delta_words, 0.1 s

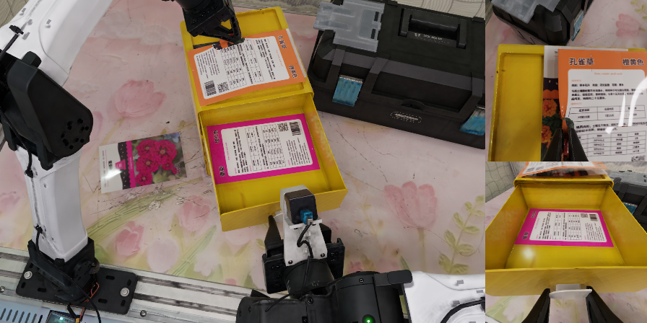R 66 552 201, -18 43 89, 98 -1 21, 38. L -13 480 494, 52 85 8, 22 -5 -97, 9. Camera 744, 1 88 48, 100 -1 0

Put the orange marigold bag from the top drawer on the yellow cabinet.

R right 0 close 10 L right 2 up 4 away 34 tipaway 5 tipright 3 close 4
